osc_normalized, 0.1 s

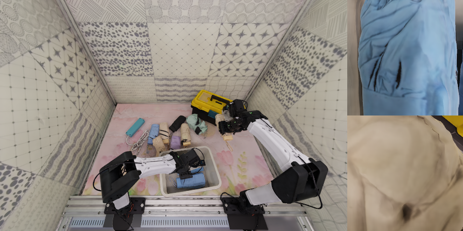R 358 -251 181, 38 -1 -93, 8 -100 4, 59. L 177 -25 28, 19 -29 -94, -98 -15 -15, 67. Camera -44 59 800, 63 0 -77, 0 -100 1

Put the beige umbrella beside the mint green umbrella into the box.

[-0.002, -0.003, -0.006, -0.004, 0.005, -0.006, 0.59, -0.001, -0.007, 0.170, -0.006, -0.008, 0.001, -0.48]
